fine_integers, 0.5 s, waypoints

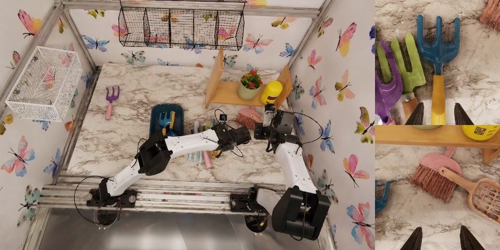R 301 -335 128, 63 2 -78, 2 -100 -1, 46. L 262 -166 69, 49 -9 -87, -6 -100 7, 38. Camera -126 -6 914, 48 0 -88, 3 -100 2
30118,-33525,12762,-29504,-205,-10433,4570,26214,-16570,6885,29555,-541,7787,3776

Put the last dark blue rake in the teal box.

30167,-33492,12799,-29535,-121,-10439,4634,26875,-16951,1294,29689,-546,7518,3760
